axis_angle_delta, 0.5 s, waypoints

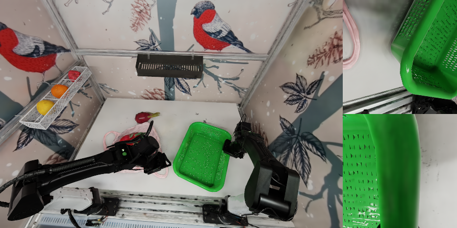R 288 -358 78, 19 6 -98, -37 -92 -13, 21. L 166 -11 150, 13 -59 -80, 17 -78 60, 56. Camera -55 -59 814, 64 4 -77, 6 -100 0

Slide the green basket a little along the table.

right position: -0.1 -0.2 -0.1; rotation: -0.87 0.42 0.26 0.5; gripper: 5.0
left position: 0.0 0.0 0.0; rotation: -0.84 -0.54 0.00 0.1; gripper: 5.6
